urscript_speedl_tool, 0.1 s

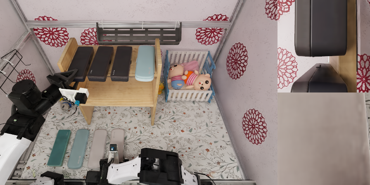R -119 868 261, 1 74 67, 100 -1 0, 91. L -245 439 450, 51 1 86, 0 100 -1, 26. Camera 883, 0 77 64, 100 0 0

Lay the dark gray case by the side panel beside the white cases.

speedl(in_tool([0.077, -0.026, -0.089, -0.03, -0.01, -0.02]), a=5) # right
rq_move(0) # right
speedl(in_tool([0.000, 0.000, 0.000, -0.03, 0.00, 0.01]), a=5) # left
rq_move(255) # left
